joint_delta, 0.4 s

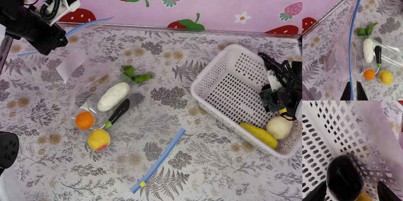R joints -10 105 64 -13 1 -36, 448 -393 71, 59 -16 -80, 28 -88 38, 72. L joints -4 115 142 -91 16 34, 420 229 311, 40 -29 -87, -66 -75 -5, 8. Camera -17 4 839, 48 0 -88, 5 -100 2

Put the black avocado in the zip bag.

R500541494535495499501 L500500500500500500492
